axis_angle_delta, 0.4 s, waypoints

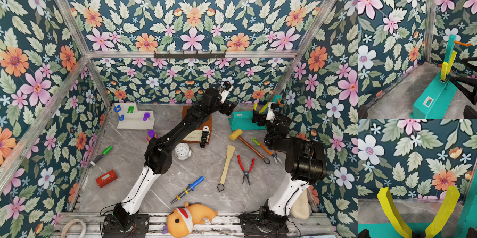R 527 -408 172, 99 3 -12, 3 -100 0, 92. L 518 -188 280, 62 -76 -21, -78 -63 0, 93. Camera -119 66 889, 64 1 -77, 0 -100 -1

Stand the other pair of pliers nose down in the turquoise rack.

right position: -5.0 2.0 -2.0; rotation: 0.13 0.99 -0.09 14.2; gripper: 9.3
left position: 0.0 0.0 -0.1; rotation: -0.23 -0.78 0.58 0.4
